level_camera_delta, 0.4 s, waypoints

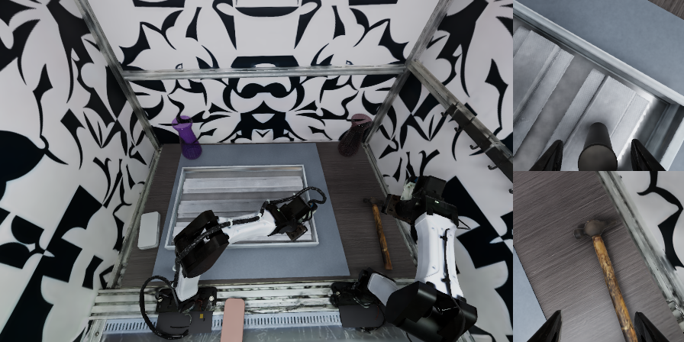R 491 698 352, 20 87 45, 90 2 -44, 59. L 160 815 339, 42 87 27, 53 1 -85, 56. Camera 880, 0 80 60, 100 0 0

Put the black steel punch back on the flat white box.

R505497500500502497501 L500500500500500500501
